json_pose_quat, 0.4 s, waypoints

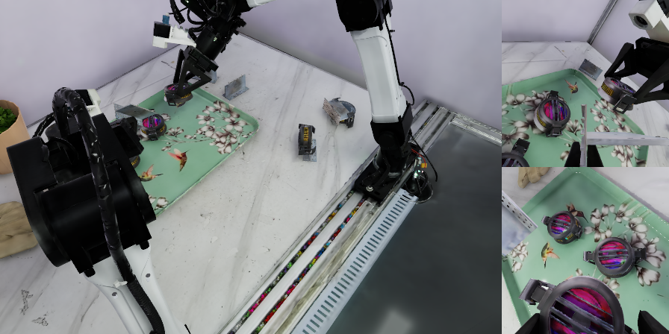R 442 -103 136, 21 70 -68, 79 -54 -31, 70. L 423 51 138, 51 -84 -18, -70 -53 47, 2. Camera -127 331 648, 43 -51 -75, -76 -65 1
{"right": {"position": [0.442, -0.103, 0.136], "rotation": [0.301, -0.836, -0.377, -0.261], "gripper": 0.070}, "left": {"position": [0.423, 0.051, 0.138], "rotation": [0.443, 0.741, -0.197, 0.464], "gripper": 0.002}}

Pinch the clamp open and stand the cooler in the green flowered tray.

{"right": {"position": [0.483, -0.141, 0.100], "rotation": [0.181, -0.835, -0.433, -0.288], "gripper": 0.029}, "left": {"position": [0.422, 0.051, 0.137], "rotation": [0.444, 0.743, -0.197, 0.461], "gripper": 0.000}}
